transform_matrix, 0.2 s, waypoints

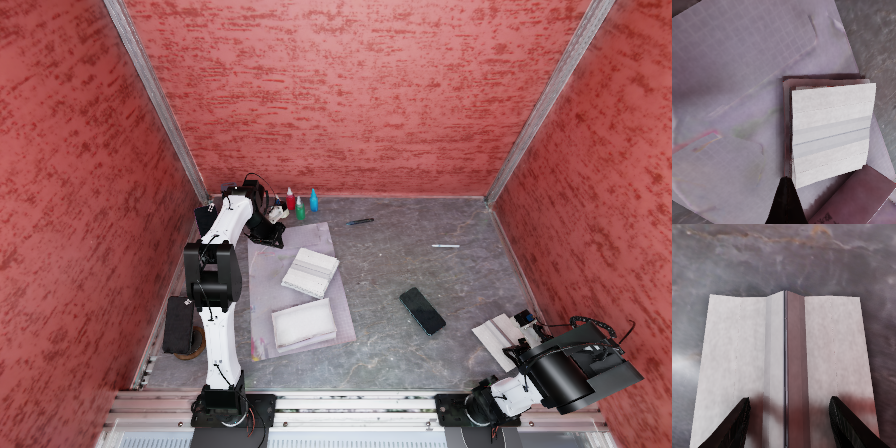R 148 -449 26, 49 23 -84, 42 -91 0, 54. L 440 228 100, 4 -39 -92, -36 -86 35, 0. Camera -118 62 891, 63 -1 -77, 0 -100 1
right matrix: 0.759 0.424 0.493 0.148 0.355 -0.905 0.233 -0.449 0.545 -0.001 -0.838 0.026; gripper: 0.054
left matrix: 0.932 -0.361 0.043 0.440 -0.317 -0.864 -0.390 0.228 0.178 0.350 -0.920 0.100; gripper: 0.000

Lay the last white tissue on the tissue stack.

right matrix: 0.766 0.425 0.483 0.145 0.354 -0.905 0.235 -0.447 0.537 -0.009 -0.844 0.025; gripper: 0.014
left matrix: 0.931 -0.361 0.045 0.440 -0.317 -0.864 -0.390 0.228 0.180 0.349 -0.920 0.100
